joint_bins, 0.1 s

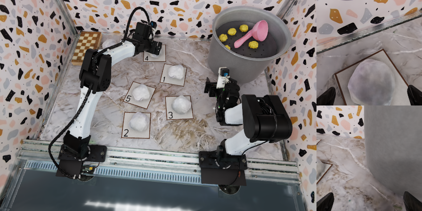R joints 1 89 13 60 0 -4, 365 -293 105, 96 2 -27, 4 -100 8, 92. L joints -25 143 115 -13 0 0, 602 35 78, 70 -31 -64, -40 -92 0, 92. Camera -169 -36 844, 45 2 -89, 5 -100 0

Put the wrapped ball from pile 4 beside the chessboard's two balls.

128 128 128 128 128 128 255 128 134 131 130 128 128 255
